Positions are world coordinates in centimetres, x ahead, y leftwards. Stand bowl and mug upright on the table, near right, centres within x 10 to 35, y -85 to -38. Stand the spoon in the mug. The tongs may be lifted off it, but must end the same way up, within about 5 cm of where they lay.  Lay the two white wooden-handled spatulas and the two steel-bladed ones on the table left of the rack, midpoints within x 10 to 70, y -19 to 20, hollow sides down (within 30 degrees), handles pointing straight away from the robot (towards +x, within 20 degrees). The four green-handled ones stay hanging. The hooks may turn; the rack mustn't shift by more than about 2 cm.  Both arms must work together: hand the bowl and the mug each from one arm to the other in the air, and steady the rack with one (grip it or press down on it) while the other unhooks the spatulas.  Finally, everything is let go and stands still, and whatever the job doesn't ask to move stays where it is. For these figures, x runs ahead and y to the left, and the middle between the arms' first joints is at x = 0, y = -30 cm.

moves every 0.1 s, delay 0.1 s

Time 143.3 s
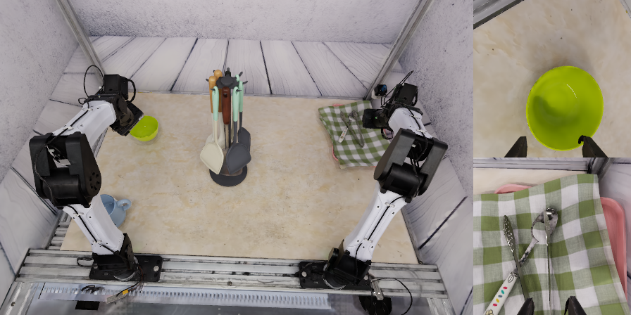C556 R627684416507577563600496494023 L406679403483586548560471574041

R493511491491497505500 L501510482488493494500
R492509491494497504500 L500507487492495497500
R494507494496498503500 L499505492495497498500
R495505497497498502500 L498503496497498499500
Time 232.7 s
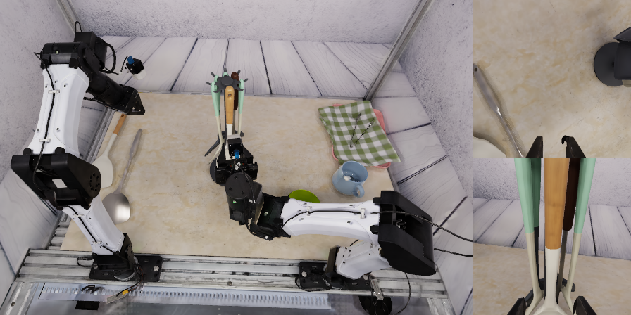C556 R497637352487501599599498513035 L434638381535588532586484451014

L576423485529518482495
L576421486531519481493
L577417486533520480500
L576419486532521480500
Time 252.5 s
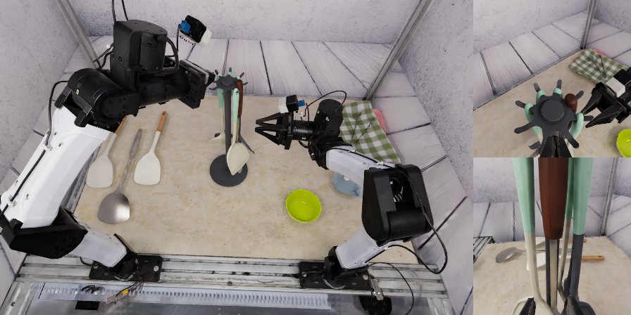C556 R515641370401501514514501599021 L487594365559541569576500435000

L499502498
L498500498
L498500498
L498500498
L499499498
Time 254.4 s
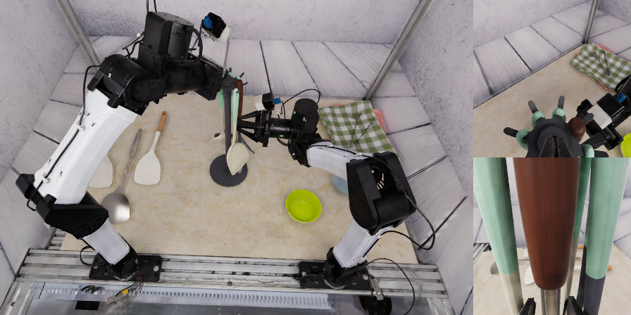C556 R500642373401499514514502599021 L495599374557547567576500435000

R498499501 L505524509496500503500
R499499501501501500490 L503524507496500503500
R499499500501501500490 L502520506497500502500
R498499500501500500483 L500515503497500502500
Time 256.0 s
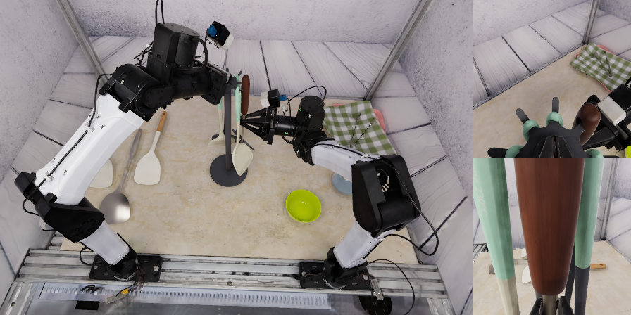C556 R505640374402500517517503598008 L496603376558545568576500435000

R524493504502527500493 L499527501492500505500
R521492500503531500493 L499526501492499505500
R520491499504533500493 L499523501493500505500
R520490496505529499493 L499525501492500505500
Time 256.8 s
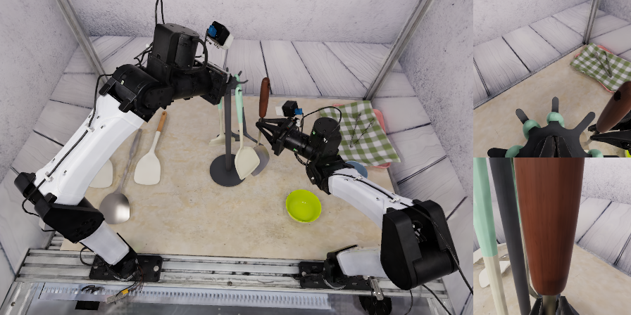C556 R518639372420503560560503580008 L496604376558545568576500435000

R522470472503489497493 L500524503491500506500
R490466446502476499493 L502515500494501504500
R468463429503468501493 L502506497496503502500
R458465420502465502493 L501491484500510497500
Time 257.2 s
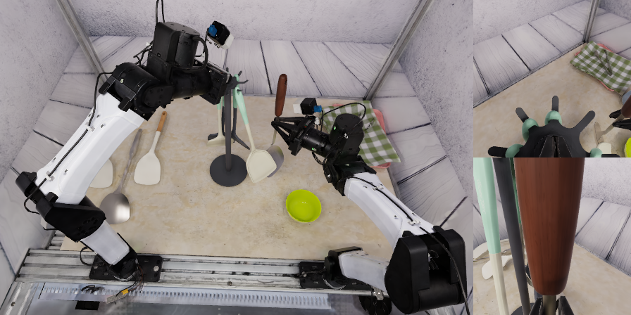C556 R525633366417506556556502583008 L496604376557547567576500435000

R455468419501464503493 L500475471505516492500
R460469425502467503493 L495477449508525486500
R464469430502470504493 L492479431512532481500
R473477447502477503493 L497502423512537478515
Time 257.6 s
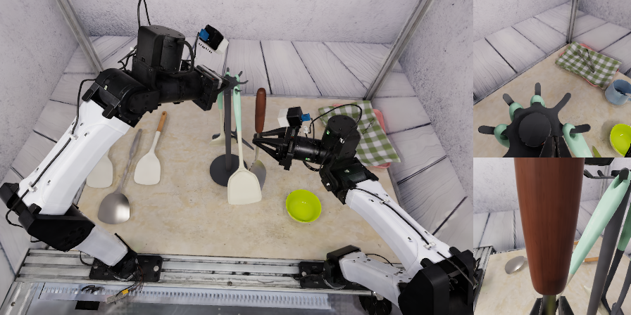C556 R510625345403504525525503597008 L494602366569543558566496425000

R482483462501483502493 L505517425513541477515
R492488478501490502493 L513539438510542477528
R497489487502494502493 L515550449509542478517
R499489490502495502493 L518551465510537480522
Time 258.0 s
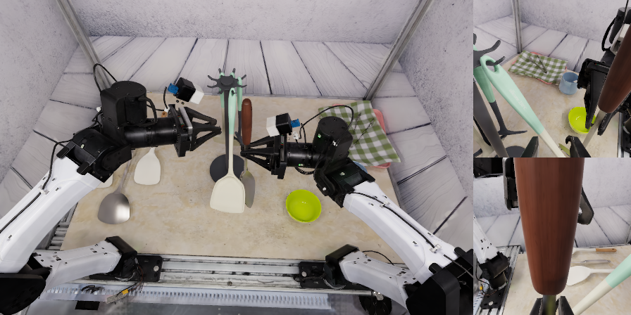C556 R504623335401503511511504599008 L490616343592525531535489407027

R499489491503496502493 L518547474511533481514
R499488491503496502493 L529523480513526483507
R499488492503496503493 L538507484514520485500
R499489493503497503493 L545486487514514487500
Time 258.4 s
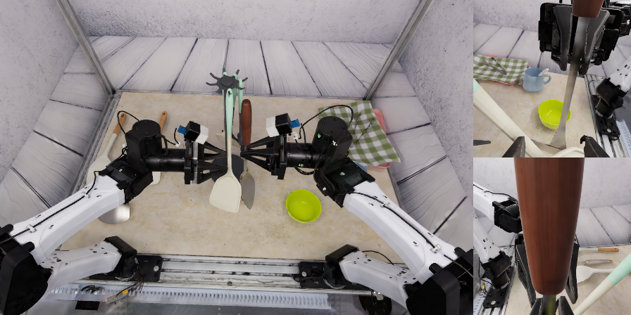C556 R504623335401503509510504599008 L496637336599512504506487401044

R500492495503498502493 L545478489511510489500
R500494497 L531482497507504493500
R501495498 L520484503505500495500
R501496499 L509488505503498497500
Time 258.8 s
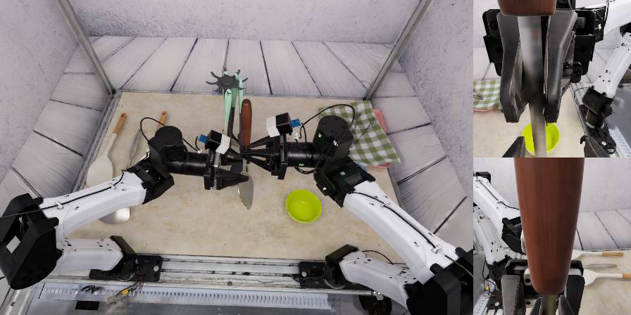C556 R503621333400502507507503600008 L508635330599504491491496401044

R501498500 L506493507501498498500
L504496507
L504496506
L504497506
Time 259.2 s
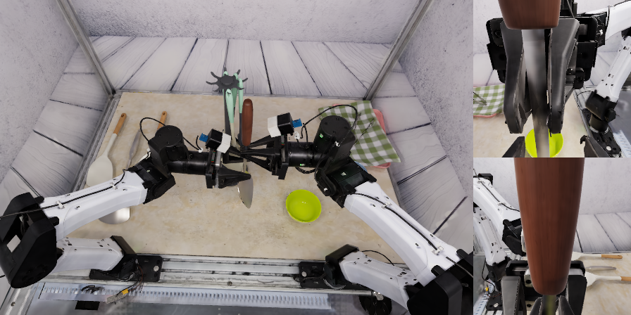C556 R503620333400501507507502600008 L509633330600502492492499400044

L504497506
L503497505
L502498502
hold
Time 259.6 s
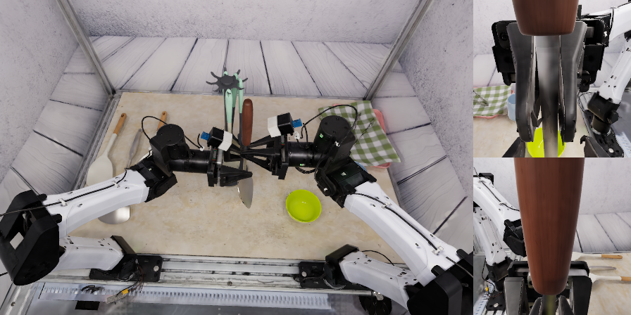C556 R503620333400501507507502600008 L510633332600501493493498400044

hold
hold
hold
hold
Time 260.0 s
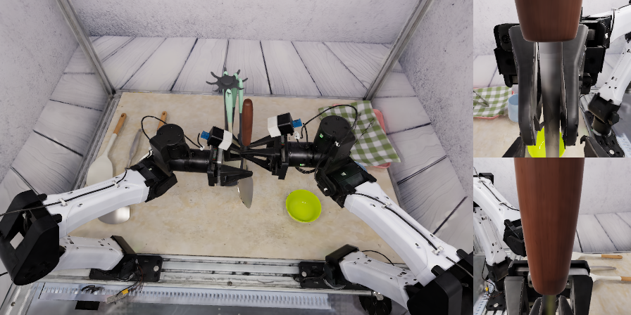C556 R503620333400501507507502600008 L510633332600501493493498400044

hold
L500500500500500500460
L500500500500500500460
L500500500500500500478
L500500500500500500494
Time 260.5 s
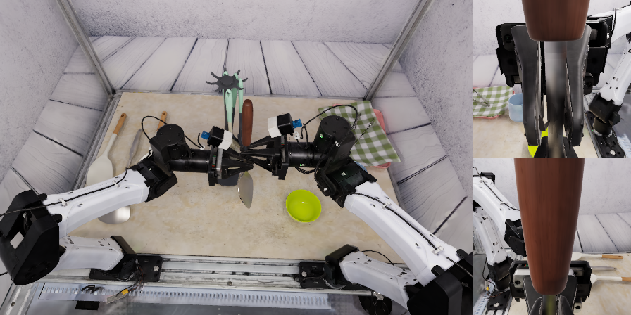C556 R503620332400501506506502600008 L510633332600501494494498400007

L500500499500500500494
L500500499500500500494
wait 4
R500501500499500500520
R499501500499500500520
R500501500499500500516
R500502500
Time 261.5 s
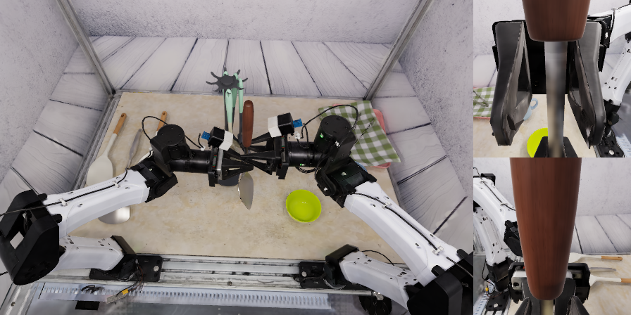C556 R503620332400501506506501600026 L510633331600501493493498400007

R500503500 L499500502
R500503500 L499500501
R500503500 L485501500
R500503500 L472502499501498501494
R505504497498499499500 L443501502502488501494
R511505494498497499500 L422498503504479502494
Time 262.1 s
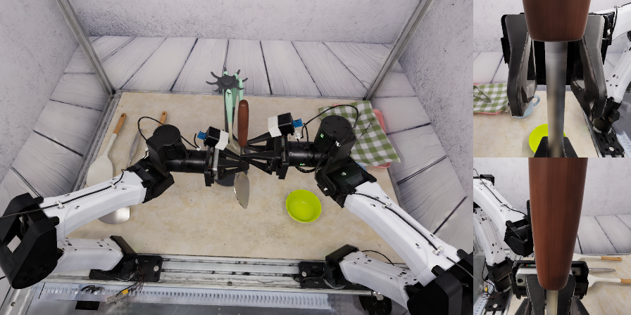C556 R503619332400501506506501600026 L506634333600502496497497400007

R520505492499496499500 L407500508503464506494
R527506491499496499500 L403507514500453510494
R531509491498496499500 L408520523491445516494
R533510490498495499500 L412533533481440519494
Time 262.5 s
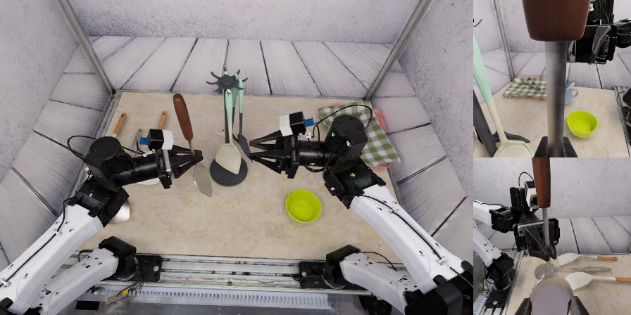C556 R510618332400500508508499600026 L476627336594500535535506406007

R532511492497496498500 L430549537468445523494
R530510493497497498500 L441556537461449524494
R521509494497496499500 L452558533457455525494
R514507495497496499500 L460560530454459524494
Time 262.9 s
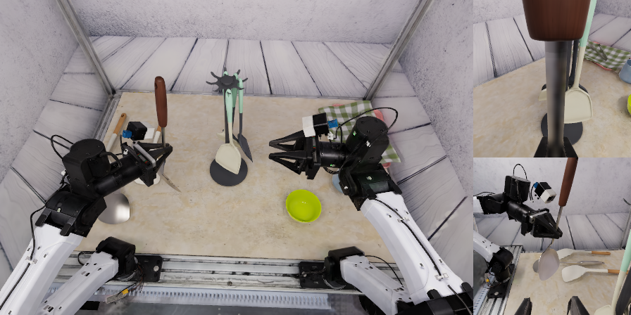C556 R521618333401500510510500599026 L458636347562531573577498436007

R506506494497496500500 L464561526451462523494
R503506495497496500500 L467559521450465521494
R501505496498497500500 L471562514447469517494
R501506497498497500500 L474567507444472514494
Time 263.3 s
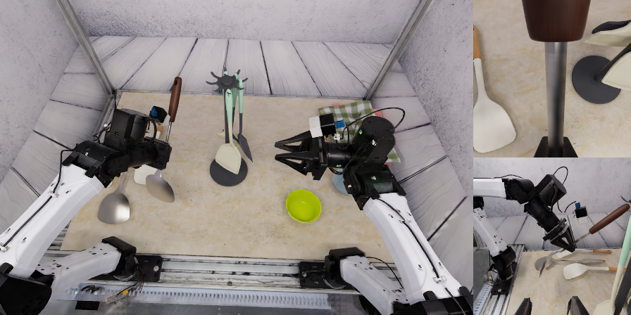C556 R523618332400500508508500600026 L452655359525578558594495467007

R501506497 L478576497445477511494
R501506498 L482584491447480509494
R500506498 L487589481456486506494
R500504499 L492586478466490504494
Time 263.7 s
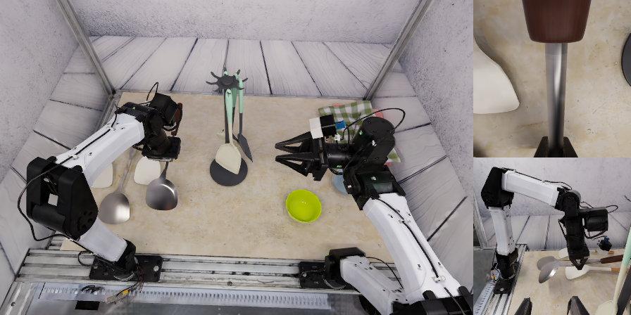C556 R523619331400500507507501600026 L447681364502599513600499491007

R500502500 L495564479479494501494
L496549483488496500494
L497530488493497500494
L497520491495498500494
